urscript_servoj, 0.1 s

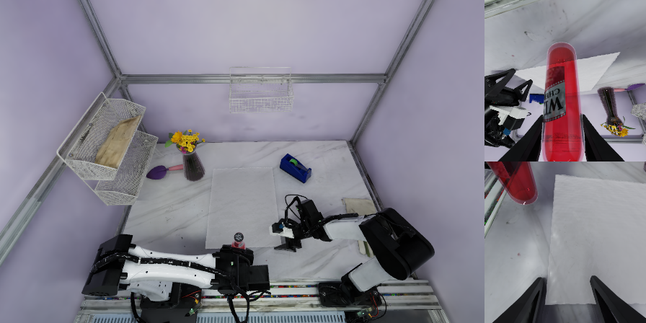R joints 28 90 26 2 -40 -55, 195 -76 16, 2 74 -68, 100 4 7, 71. L joints -89 76 51 -58 -42 106, 113 75 136, 67 -9 -74, 19 98 6, 49. Camera -128 65 882, 64 -1 -77, -1 -100 0
servoj([0.4843, 1.5656, 0.4588, 0.0333, -0.6992, -0.9629]) # right
rq_move(61) # right
servoj([-1.5550, 1.3344, 0.8979, -1.0192, -0.7301, 1.8417]) # left
rq_move(121) # left

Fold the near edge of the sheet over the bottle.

servoj([0.4829, 1.5797, 0.4499, 0.0165, -0.6656, -0.9751]) # right
rq_move(64) # right
servoj([-1.5551, 1.3186, 0.9222, -1.0033, -0.7613, 1.8342]) # left
rq_move(240) # left
